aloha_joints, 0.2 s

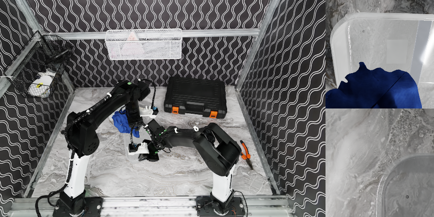R joints 47 104 59 -19 -35 -49, 200 46 57, -18 65 -74, 97 25 -1, 6. L joints -35 125 121 -88 1 39, 340 71 140, -4 2 -100, -96 -29 3, 52. Camera -156 -72 869, 64 1 -77, -1 -100 -2
[-0.609, 2.183, 2.103, -1.529, 0.010, 0.679, 0.56, 0.818, 1.820, 1.030, -0.334, -0.605, -0.860, 0.06]

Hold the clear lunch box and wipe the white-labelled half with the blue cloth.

[-0.636, 2.245, 2.063, -1.462, -0.059, 0.648, 0.13, 0.818, 1.820, 1.030, -0.334, -0.605, -0.860, 0.00]
